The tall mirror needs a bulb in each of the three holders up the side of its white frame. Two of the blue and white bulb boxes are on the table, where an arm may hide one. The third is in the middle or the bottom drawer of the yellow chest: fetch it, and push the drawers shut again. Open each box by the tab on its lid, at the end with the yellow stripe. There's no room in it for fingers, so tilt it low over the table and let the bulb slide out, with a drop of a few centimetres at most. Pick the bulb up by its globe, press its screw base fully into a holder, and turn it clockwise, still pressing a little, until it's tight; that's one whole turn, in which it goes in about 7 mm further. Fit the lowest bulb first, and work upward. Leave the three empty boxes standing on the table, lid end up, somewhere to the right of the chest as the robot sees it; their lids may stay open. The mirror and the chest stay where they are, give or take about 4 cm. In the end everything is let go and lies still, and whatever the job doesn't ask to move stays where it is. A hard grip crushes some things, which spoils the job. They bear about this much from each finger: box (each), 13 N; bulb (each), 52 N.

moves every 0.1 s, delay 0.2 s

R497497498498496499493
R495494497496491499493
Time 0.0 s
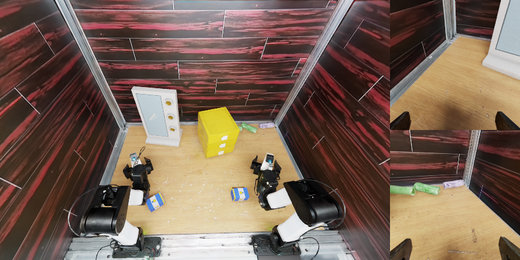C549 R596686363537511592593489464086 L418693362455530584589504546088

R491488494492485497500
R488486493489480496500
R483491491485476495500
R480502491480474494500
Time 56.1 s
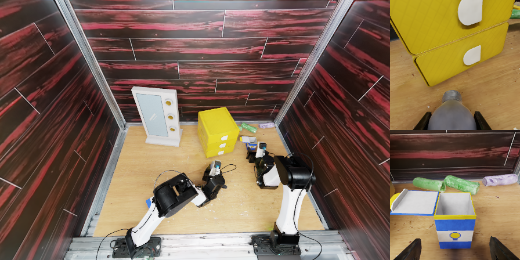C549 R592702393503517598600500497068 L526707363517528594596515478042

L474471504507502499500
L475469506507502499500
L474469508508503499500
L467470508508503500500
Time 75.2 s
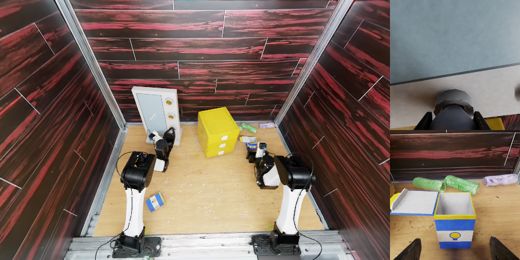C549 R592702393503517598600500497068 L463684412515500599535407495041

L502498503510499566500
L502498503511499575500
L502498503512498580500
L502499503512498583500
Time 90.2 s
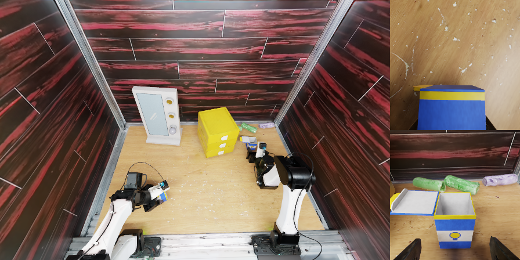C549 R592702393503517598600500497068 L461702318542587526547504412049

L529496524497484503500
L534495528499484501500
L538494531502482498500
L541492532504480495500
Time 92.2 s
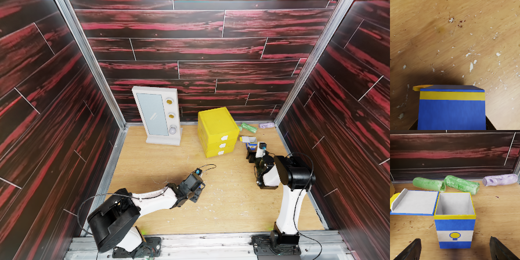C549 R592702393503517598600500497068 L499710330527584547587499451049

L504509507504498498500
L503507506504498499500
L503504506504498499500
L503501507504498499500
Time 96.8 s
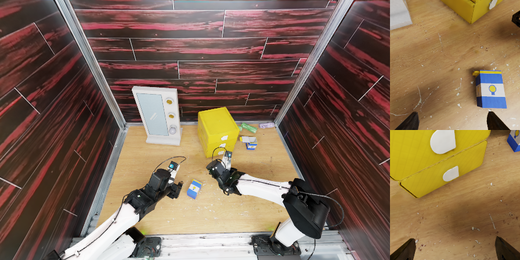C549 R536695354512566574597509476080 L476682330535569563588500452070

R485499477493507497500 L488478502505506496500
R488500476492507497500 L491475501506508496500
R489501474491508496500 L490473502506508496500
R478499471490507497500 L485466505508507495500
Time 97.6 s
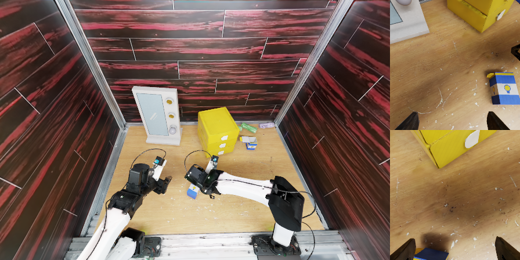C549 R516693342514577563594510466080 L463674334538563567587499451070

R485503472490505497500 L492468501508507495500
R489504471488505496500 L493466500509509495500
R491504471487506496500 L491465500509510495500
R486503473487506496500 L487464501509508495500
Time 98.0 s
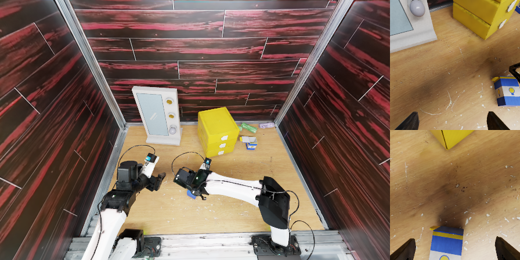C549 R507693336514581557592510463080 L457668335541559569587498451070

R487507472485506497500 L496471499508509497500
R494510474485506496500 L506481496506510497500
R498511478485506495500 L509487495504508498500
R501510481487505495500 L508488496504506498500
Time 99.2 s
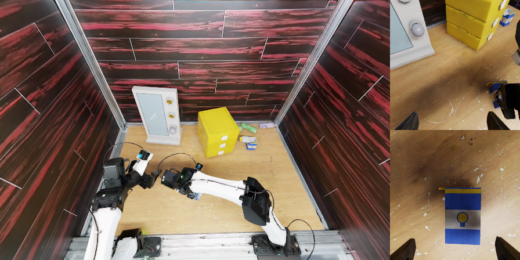C549 R495698327512593536588506454080 L454659336548552571583498444070

R513509498497501494500
R513508497497501494500
R513508497498501494500
R513507496498501493500
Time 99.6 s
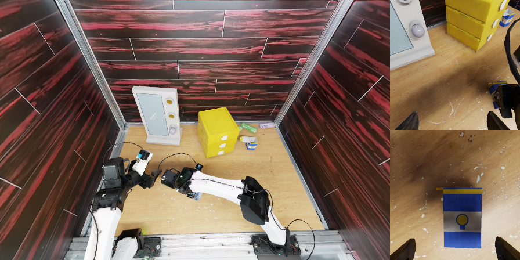C549 R495699328512593535588506453080 L454659336548551571583498444070

R512506497498501494500
R510503498498501495500
R508501499499501497500
R505500499
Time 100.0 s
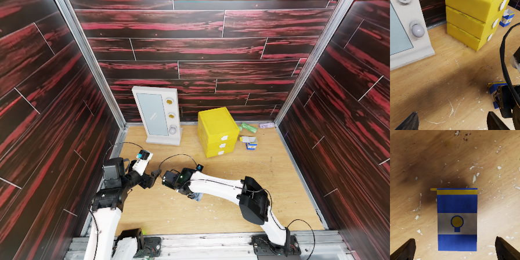C549 R497701327516593533588502453080 L454659336548551571583498444070

R502500499
hold
hold
hold
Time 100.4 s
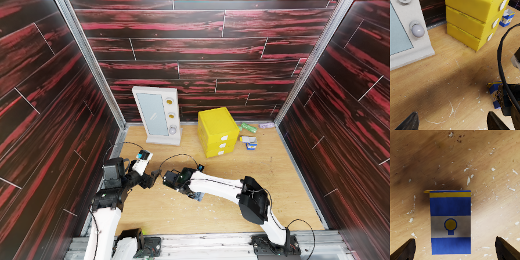C549 R499701327518593532588500452080 L454659336548551571583498444070

hold
R499503502
R498507504500499500500
R498514507
R497520510
R497516509
R496515509
R495512508501498502500
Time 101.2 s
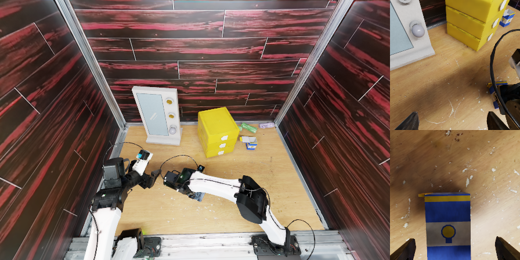C549 R500706328520593531587498451080 L454659336548552571583498445070

R496513508501497502500
R496510507501498502500
R496509507
R495508507501498502500
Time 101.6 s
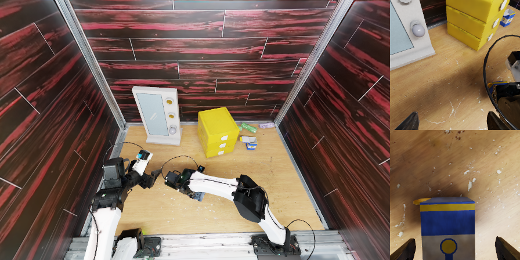C549 R500709329520593531587498451080 L454659336548552571583498445070

R496509507
R497511507
R497511507
R497508506
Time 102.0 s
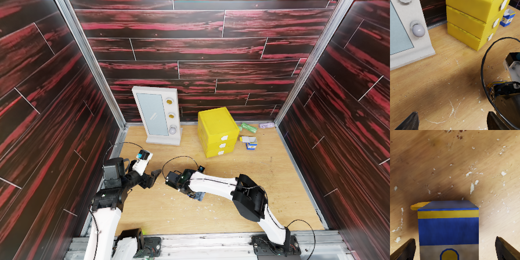C549 R500712330519593531587498451080 L454659336548552571583498445070

R496505505
R496502504
R496502504
R496502504
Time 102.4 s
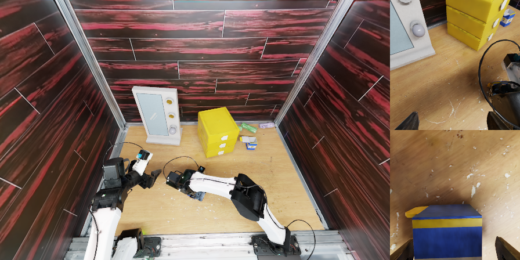C549 R501713331519593531587498452080 L454659336548552571583498445070

R496501504
R497501503
R498501502
hold
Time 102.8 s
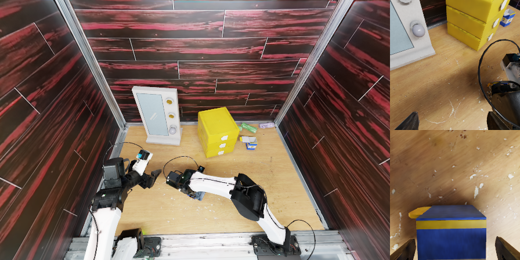C549 R500713331518593532588499453080 L454659336548552571583498445070

hold
hold
hold
R500500500500500500467
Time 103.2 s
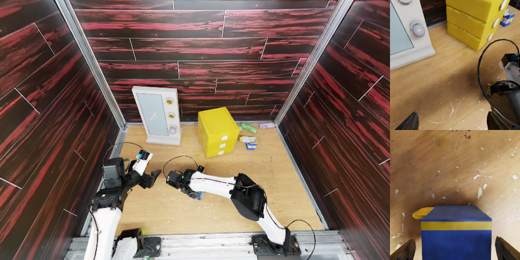C549 R499713332517593532588500453080 L454659336548552571583498445070

R500500500500500500467
R501500500500500500482
hold
hold
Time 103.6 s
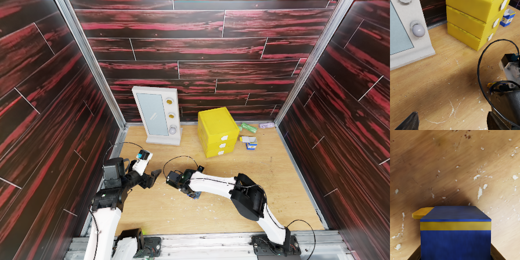C549 R499713332517593532588500453049 L454659336548552571583498445070

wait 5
R500492499 L506497497498501497460
R500483500 L512494495496502493460
R501475500506495502500 L521489491492503488460
R502466500511490504500 L530487488489504483469
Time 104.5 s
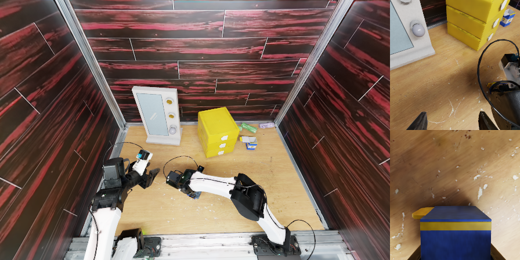C549 R500713332517593532588500453049 L454658335549552570584496445026

R504457500517486507500 L536485485487505480478
R500448503522483511500 L537487483485505478500
R495443504525481514500 L536487483484505477500
R493442504526480515500 L536485483484505477500
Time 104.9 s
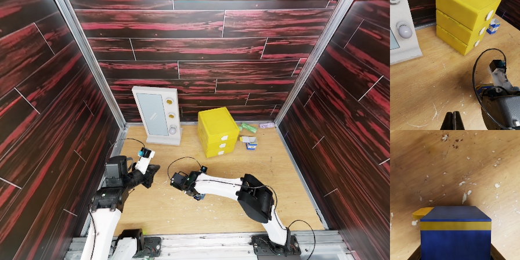C549 R507707330512590542593505464049 L464654332560549563579477444000

R494442505526480515500 L536483483485505477500
R496442505526480515500 L537481483485505477500
R497440504526480515500 L537480483486505477500
R497438503526480516500 L537477484487504477500
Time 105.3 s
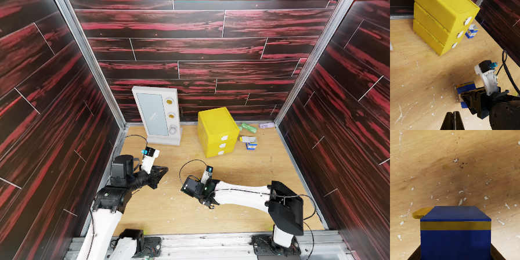C549 R511698328496582557597516483049 L472651328570546555571456446000

R497436501526480516500 L536476485488504477500
R498435500526480516500 L535477485487504477500
R499434499526480516500 L535479486487504477500
R500434499526480516500 L535483486486504478500
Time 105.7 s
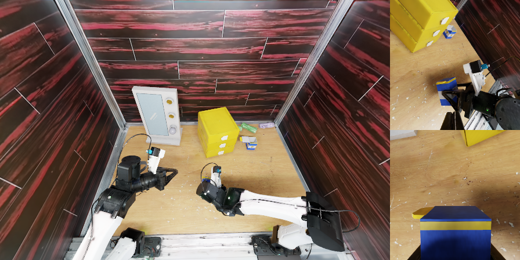C549 R517685327474567570596528509049 L484643322582535545556434450000

R501434498525480516500 L535484486485503478500
R501434497525479516500 L534483488486502478500
R502434496524478516500 L533481489486501478500
R502434494524478516500 L533480490487500478500
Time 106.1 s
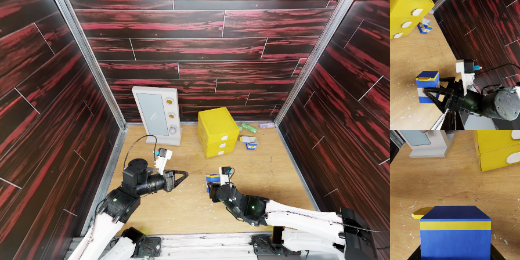C549 R522673325455549575589532532049 L496638315591523535538418458000

R501433492524477516500 L532478490487500478500
R501433489525476516500 L532479491487500478500
R502434488525475515500 L532480493486500478500
R502434485526474515500 L532481493486499478500
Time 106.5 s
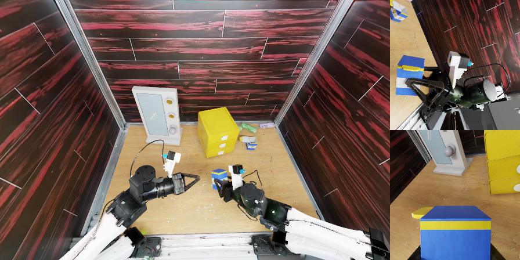C549 R527663325441532574580533549049 L505633310595511530521408466000

R502433483526473515500 L531480494486499478500
R502433480527472515500 L530480494487499477500
R502433477527471515500 L527478497487499476500
R502433474528470514500 L526480497487500476500
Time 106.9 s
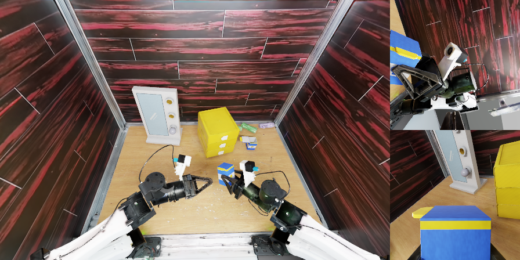C549 R533652326428514568568530566049 L516629306597498526504402480000

R497444473524475511500 L516484500491499482500
R497446471524475510500 L513485500492500482500
R498448470523477510500 L511486501493500483500
R504449475522480510500 L514490499492501484500
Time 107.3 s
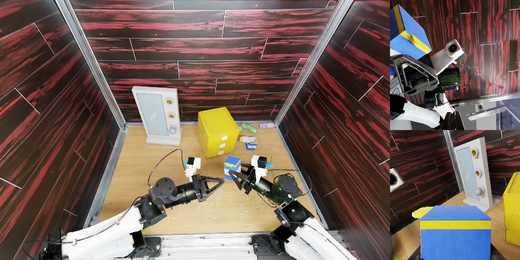C549 R535640324415496553551524583049 L523624306595483527485402491000

R501457477518483508500 L510496499494501489500
R500462476517484507500 L507495499496500491500
R500465477515486506500 L505496500498500493500
R502465480515488506500 L508499500498501495500
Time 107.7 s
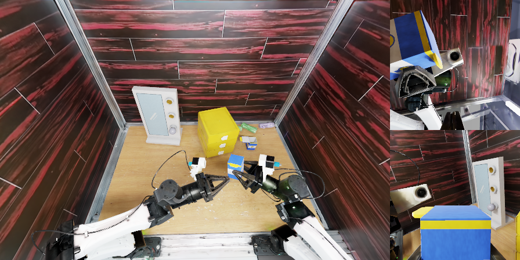C549 R537634322411485542540517590049 L527622306593475527475403497000

R502467481514489506500 L508500500498501496500
R502469481513489505500 L507498499498501496500
R503470482513490505500 L507495498499501496500
R503471482513491505500 L507493499499501495500
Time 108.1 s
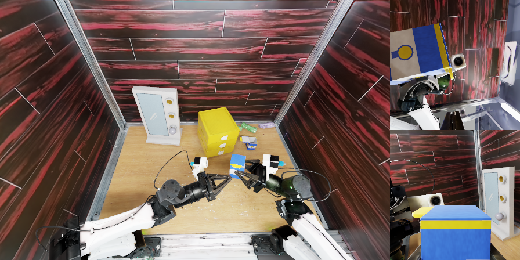C549 R538630321409479535533512593049 L529623307593475528474404499000

R502474482512492504500 L506492499500500496500
R501477483510493503500 L504492498500500496500
R500481484508495502500 L502492497501500496500
R500483486507496502500 L502494497501501497500
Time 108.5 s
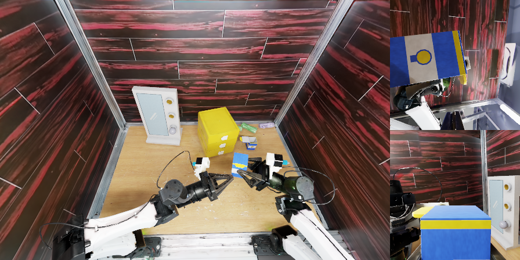C549 R539627320408476531529509595049 L530623307592474528473404500000

R500485488506496501500 L502495497501501497500
R500485488506497501500 L502495497
R500486490506497501500 L502496498
R500488493505499501500 L501496499
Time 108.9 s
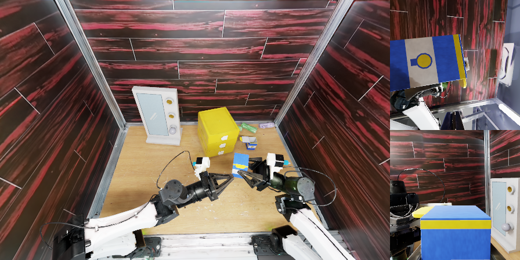C549 R539626319407475528527508596049 L530622307592473528471404500000

R500490496503499501500 L500497499
R500493498
R500495499
R500498500
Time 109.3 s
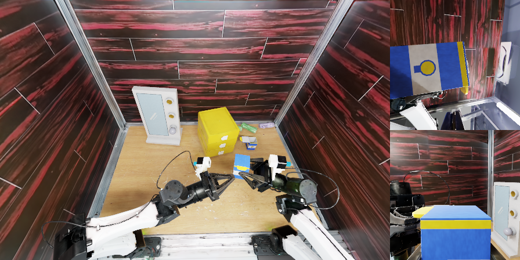C549 R539623317407473526525504597049 L530621306592471527470405499000

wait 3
L503499501
L505496502499500499500
L511492504
L514491505499500498500
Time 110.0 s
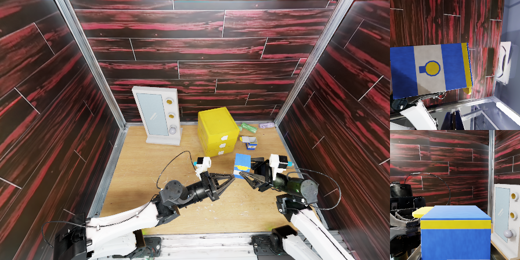C549 R539623317407473525525504597049 L531620307592470527469405499000

L517491506
L517493505
L514493505500500501500
L511492505499500502500
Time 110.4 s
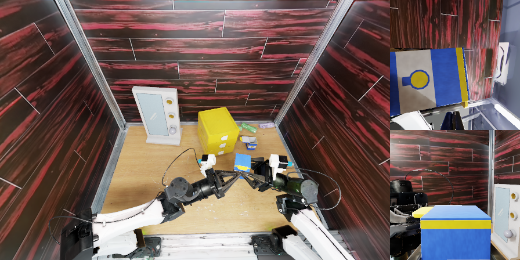C549 R539623317407473525525504597049 L537617308591469527468405500000

L506492504
L504494504499500503500
L502493505
R500502501 L501490505
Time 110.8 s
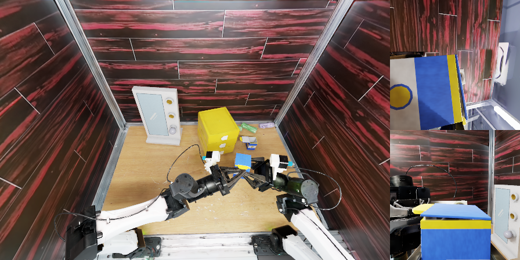C549 R539622317407473525525504597049 L538614309591470527468405501000

R500502501 L500488507
L500487507
L500488509
L500488510
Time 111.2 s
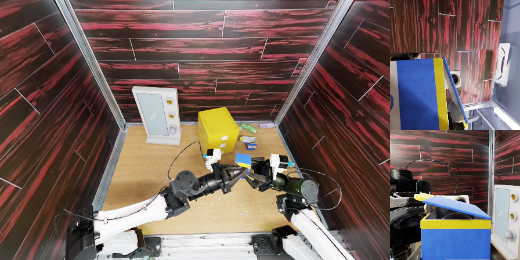C549 R539622317407473525525504597049 L539610310591470527469405501000

L501489511
L501489512
L501490514500500500500
L501491515
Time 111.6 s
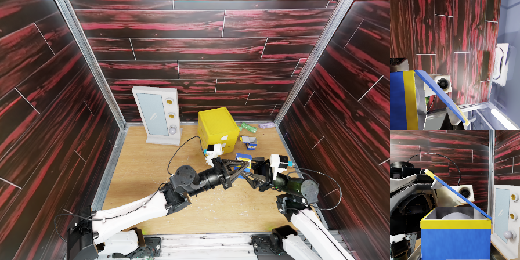C549 R539622317407472525525504597049 L539605313591469527468405501000

L501492516
L502492517
L502493518
L503495519
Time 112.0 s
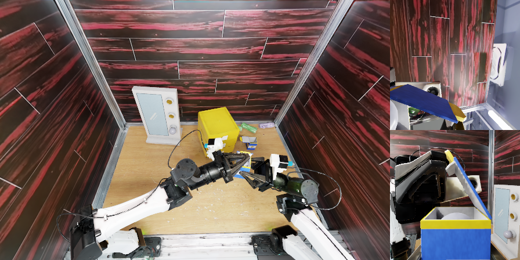C549 R539622317407473526526504597049 L540601316591468527467406500000

L503498521
L505502522499500502500
L505504523
L506506523
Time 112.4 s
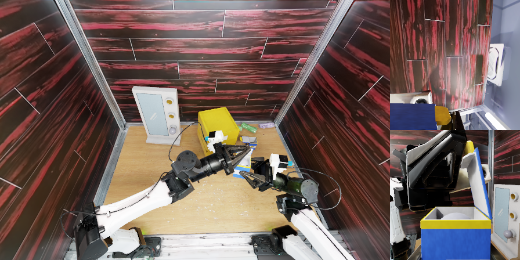C549 R539623317407473526526505597049 L540597321590466527465406499000

L505506522500500502500
L505506522
L503508524501500500500
L501508526501500499500
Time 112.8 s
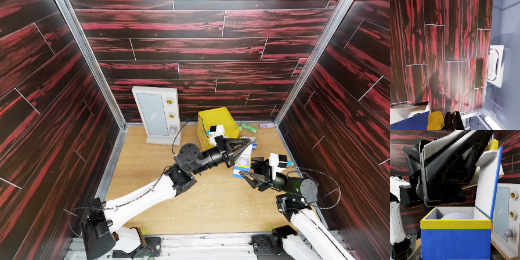C549 R539623318407473526526505597049 L542597327590467527466406499000

L500514524
R500498499 L501518519
R500498499 L502520513
R500498499 L503523511
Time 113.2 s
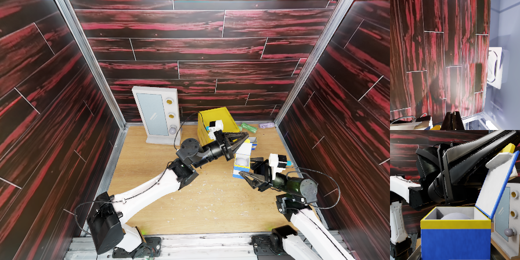C549 R539624318407473526525505597049 L542598333589464528463407497000

R500498499 L503526511498501504500
R500498500 L504530511497501505500
R501498500 L505533511495501507500
R501498500 L507535510495501507500
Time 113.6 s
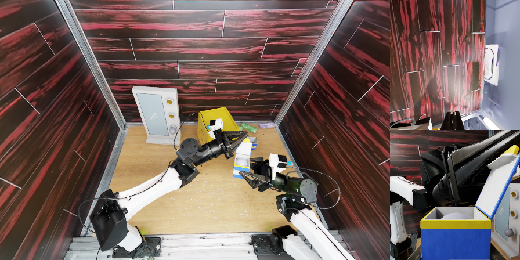C549 R539624318407473526525505597049 L541598335588461526461408495000

R500498499 L508537510494501508500
R500498499 L508538511494501509500
R500498499 L508538511494501509500
R501498500 L508538510494501509500
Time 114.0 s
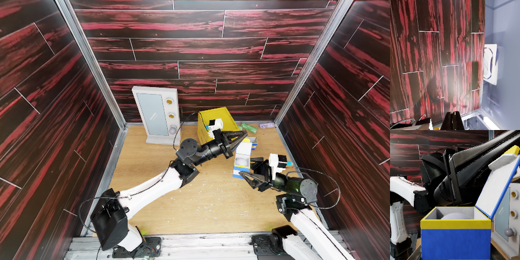C549 R539623317407473526525505597049 L541598335588460526460409495000

L508537509494501509500
L509536509494501509500
L509536509493501509500
L509536509493501509500
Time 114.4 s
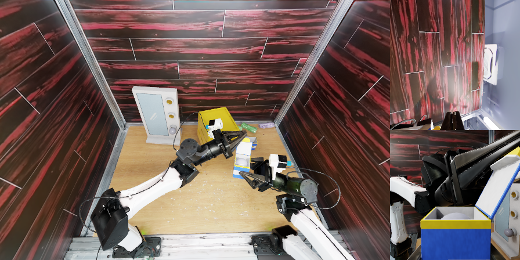C549 R539623317407473526525505597049 L541599335588460526460409495000

L509534508494501509500
L509529505495502508500
L507519502496502506500
L502504497
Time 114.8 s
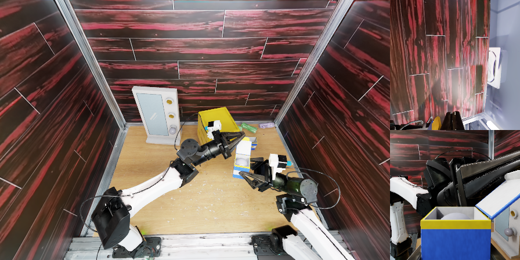C549 R539623317407473526525505597049 L542607339590467529466406499000

L499494495
L499493495
L499493495
L499493496
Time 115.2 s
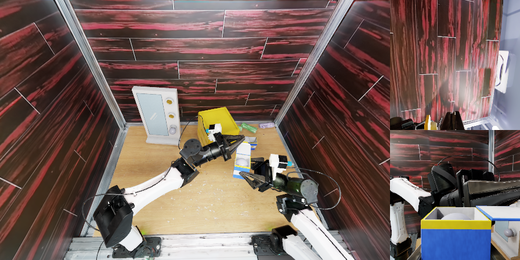C549 R539623317407473525525504597049 L543610339591470529468405502000

L499493496
L499493496
L499493496
L499494496
L499494497
L499494498
L499495499
L499495499
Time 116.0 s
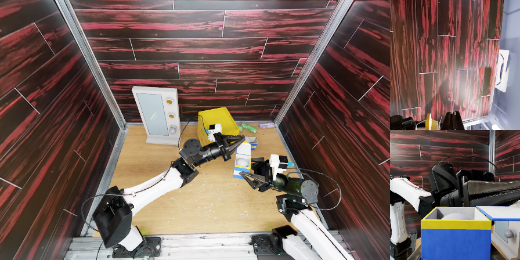C549 R539623317407473525525503597049 L543609338591470528468405502000

L499495499
L499495499
L499495499
L499495499
L499496499
L499496499
L499496500
L499497500
L499497501
L499498501
L499498501
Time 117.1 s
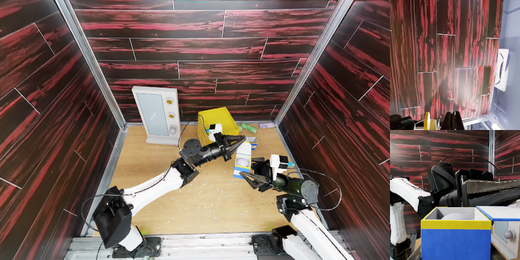C549 R539623317407473525525503597049 L543609338591470527468405502000

L499498501
L499498501
L499498501
L499498501
L499498501
L499499501
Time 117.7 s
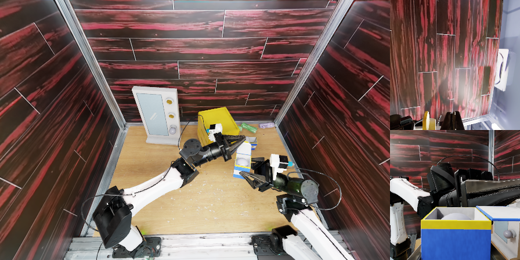C549 R539623317407473526526504597049 L543609338591470527468405502000

L493497499
L488495496
R503510504500499495500 L480493492
R507521509500497490500 L475496490501499501500
R510532512500495484500 L478505493503499505500
R511541512500491480500 L484513496506499509500
